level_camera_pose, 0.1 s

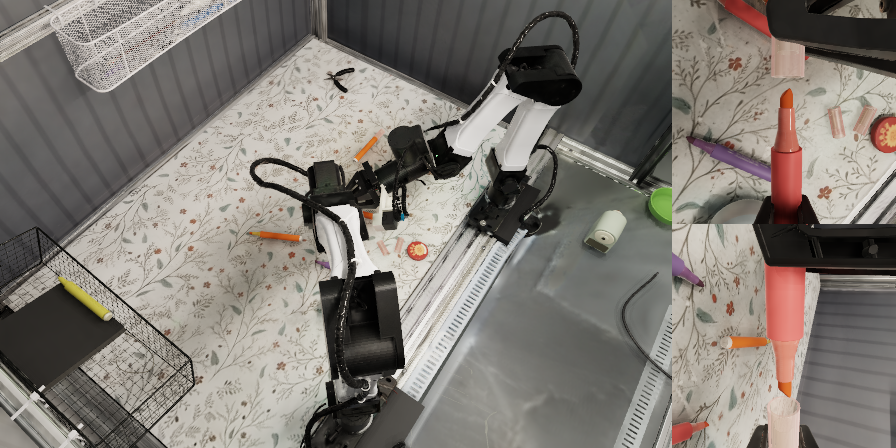R 17 883 631, -88 35 -31, -35 -93 -5, 14. L 24 878 536, 18 92 36, 95 -26 16, 14. Camera 998, 0 84 55, 100 0 0
R504721408412535469465407495014 L506719384518592536595474516014

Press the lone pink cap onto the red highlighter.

R505721406412535467465407495000 L506719384518592536595474516000
